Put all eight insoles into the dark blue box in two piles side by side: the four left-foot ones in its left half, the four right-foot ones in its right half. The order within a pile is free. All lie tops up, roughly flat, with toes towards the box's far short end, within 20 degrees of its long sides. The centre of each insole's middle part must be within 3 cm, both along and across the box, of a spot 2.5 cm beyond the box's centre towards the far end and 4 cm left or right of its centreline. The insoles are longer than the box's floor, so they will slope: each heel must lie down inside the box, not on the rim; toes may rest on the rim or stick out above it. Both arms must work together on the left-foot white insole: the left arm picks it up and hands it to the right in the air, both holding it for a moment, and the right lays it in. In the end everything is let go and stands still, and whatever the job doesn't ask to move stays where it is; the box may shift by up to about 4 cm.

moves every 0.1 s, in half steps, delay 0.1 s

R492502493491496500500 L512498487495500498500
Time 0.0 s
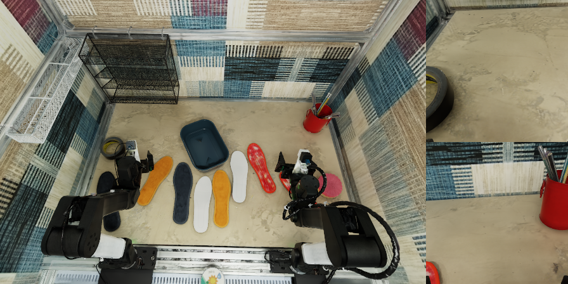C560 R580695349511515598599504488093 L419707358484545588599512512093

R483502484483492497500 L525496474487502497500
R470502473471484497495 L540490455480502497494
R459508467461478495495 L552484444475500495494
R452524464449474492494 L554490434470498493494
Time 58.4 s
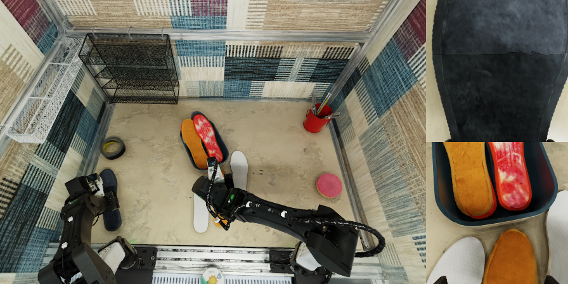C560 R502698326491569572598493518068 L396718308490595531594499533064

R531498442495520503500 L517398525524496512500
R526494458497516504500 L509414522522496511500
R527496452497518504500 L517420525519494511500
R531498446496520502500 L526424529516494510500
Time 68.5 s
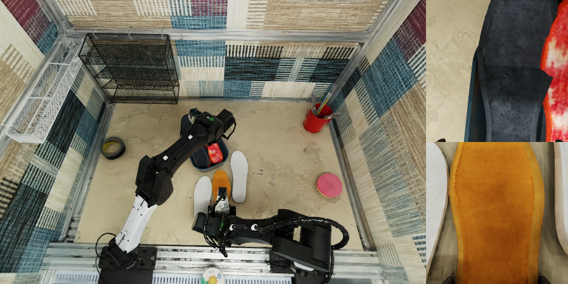C560 R508726307504575566600500495058 L481696367462583541588518544076

R504506494496500497494 L472494422487520491500
R504504494497500499494 L477502429491524487500
R504492491499500498504 L479510432491526482500
R505478488504500498500 L482516438491528482500
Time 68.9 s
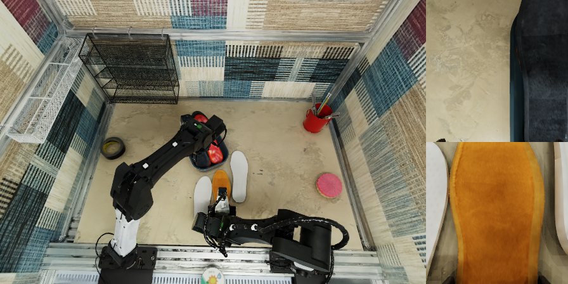C560 R508726307504575566600500495058 L473692353467587538591519536076

R506450481510500497500 L483518441491526482508
R508420476519502497500 L483520441491526482508
R504420482521502501500 L492518462493520486505
R495398491528504506500 L493518468494518488505
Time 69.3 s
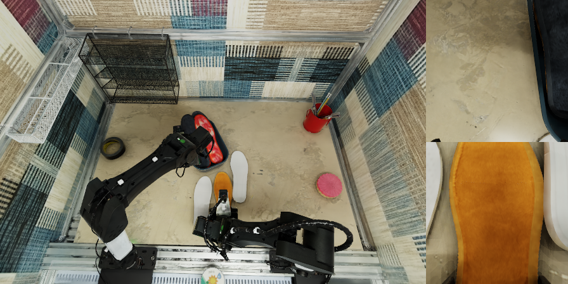C560 R510724303506575566600495497058 L468692341478590536596514524083

R492382497534506510500 L492520471492518488505
R488368495537504510500 L484524459490518489500
R486358503541502510500 L481520454490520489505
R489356514543502509500 L480516452492520488505
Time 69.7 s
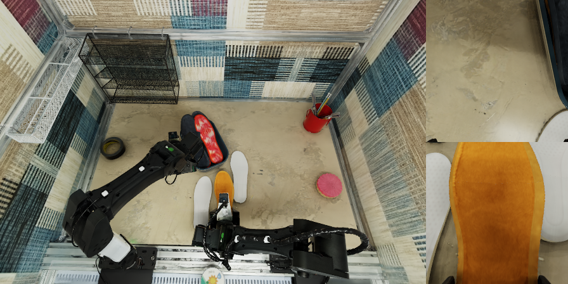C560 R510713300506569572600494497058 L464692335485593534598510517088

R493366522540502509500 L484516456492520488500
R491388545535496507500 L480518452490520489500
R486408565528492506500 L478520448487522488500
R480430584523488506500 L478522448487520488500
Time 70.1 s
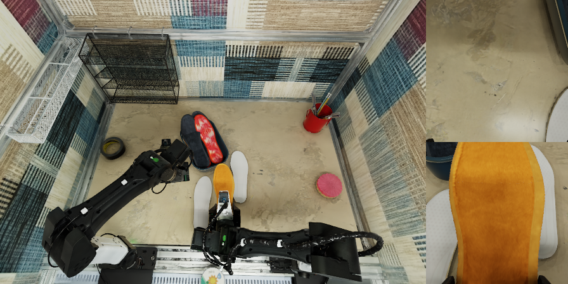C560 R510702303505561579600493498058 L459692327493594532600505509092

R477446595521486505500 L483520453488520490500
R470456591518482504500 L493520470492514493500
R460456590515480508500 L503522483492510497500
R454454591514478511500 L505522493493508499500
